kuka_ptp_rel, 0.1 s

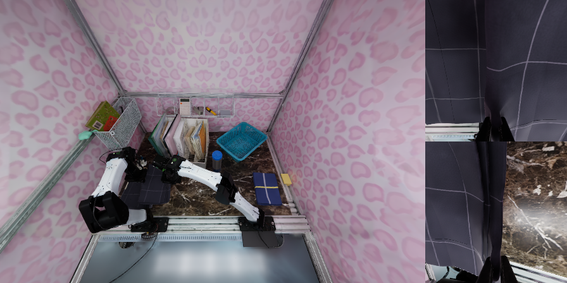R joints 67 135 139 -74 -3 69, 195 189 153, 7 33 -94, 0 -94 -33, 9. L joints 17 78 67 -80 1 15, 204 361 141, -3 -4 -100, 3 -100 3, 9. Camera -120 -58 884, 64 0 -76, -1 -100 -1

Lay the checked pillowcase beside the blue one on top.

R: PTP_REL {A1 0.21, A2 0.46, A3 -0.51, A4 3.32, A5 -0.53, A6 0.69}
R: GRIP(0.0)
L: PTP_REL {A1 2.01, A2 0.51, A3 -0.03, A4 1.28, A5 -1.33, A6 1.99}
L: GRIP(0.0)
